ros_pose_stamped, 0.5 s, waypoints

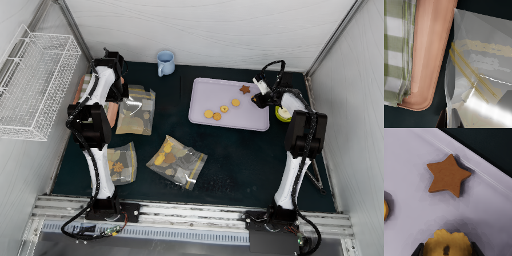R 552 -279 37, 50 36 -78, 57 -82 -2, 40. L 444 354 101, 6 16 -98, 25 -96 -14, 4. Camera -117 14 961, 47 1 -88, 6 -100 2
right_pose: {position: {x: 0.5520, y: -0.2790, z: 0.0372}, orientation: {x: -0.902, y: -0.278, z: -0.312, w: 0.106}}
right_gripper: {position: 0.0396}
left_pose: {position: {x: 0.4445, y: 0.3545, z: 0.1014}, orientation: {x: -0.988, y: -0.123, z: -0.042, w: 0.077}}
left_gripper: {position: 0.0042}

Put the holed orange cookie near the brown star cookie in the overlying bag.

right_pose: {position: {x: 0.5454, y: -0.2795, z: 0.0601}, orientation: {x: -0.900, y: -0.280, z: -0.319, w: 0.103}}
right_gripper: {position: 0.0366}
left_pose: {position: {x: 0.4370, y: 0.3497, z: 0.1081}, orientation: {x: -0.989, y: -0.127, z: -0.029, w: 0.076}}
left_gripper: {position: 0.0000}
